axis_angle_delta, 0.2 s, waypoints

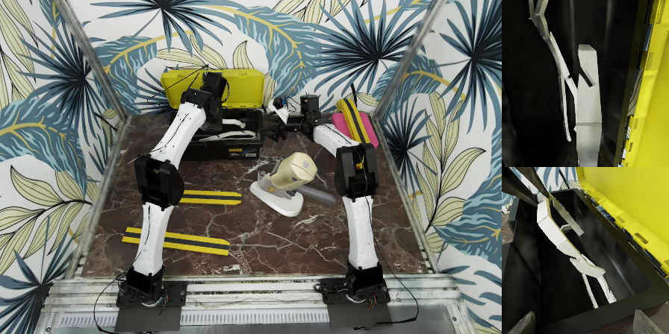R 558 -48 141, 26 92 -29, 96 -28 -4, 76. L 541 132 181, 53 -1 -85, 85 -1 53, 14. Camera -140 24 891, 56 -2 -83, -2 -100 1

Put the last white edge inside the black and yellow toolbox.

right position: 0.0 -0.1 -1.3; rotation: -0.67 0.62 -0.40 2.3
left position: 4.1 -0.1 -4.9; rotation: -0.45 -0.89 0.07 1.8; gripper: 0.0
